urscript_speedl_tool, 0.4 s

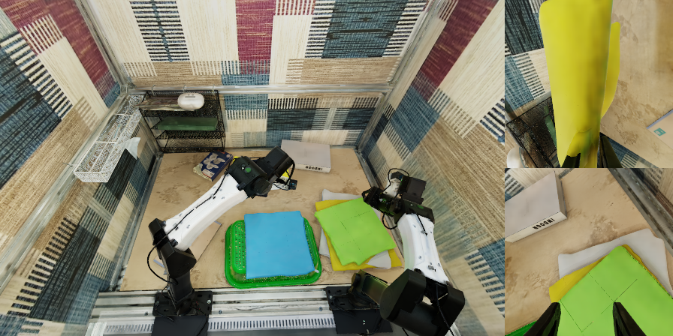R 448 705 428, -2 73 69, 87 35 -35, 50. L 17 580 436, -1 74 68, -17 67 -73, 17. Camera 890, -1 77 63, 100 1 0

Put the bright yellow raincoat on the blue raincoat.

speedl(in_tool([0.000, 0.000, 0.000, 0.00, 0.00, 0.00]), a=5) # right
rq_move(113) # right
speedl(in_tool([0.139, 0.082, 0.012, 0.08, -0.04, -0.19]), a=5) # left
rq_move(255) # left
